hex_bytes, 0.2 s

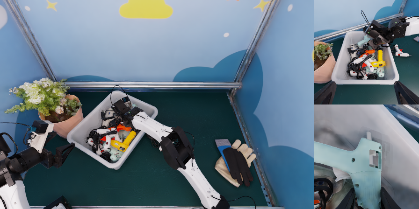R -109 811 610, 8 73 67, 93 -30 22, 38. L -327 571 323, 45 43 79, 87 -1 -49, 91. Camera 895, 1 76 65, 100 -1 0

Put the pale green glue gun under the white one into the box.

800800800800800800FFF800800800800800800001
